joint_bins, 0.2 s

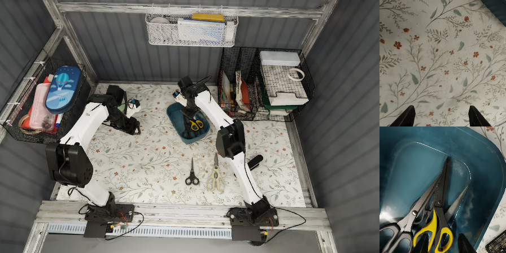R joints 31 146 144 -73 5 -21, 475 -29 88, 26 7 -96, 76 -63 16, 32. L joints -6 95 83 -68 13 16, 328 231 151, 13 -25 -96, -41 -89 18, 60. Camera -154 -40 963, 53 2 -85, 3 -100 0

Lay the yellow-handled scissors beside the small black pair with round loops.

128 134 131 128 127 129 89 128 128 128 128 128 128 173
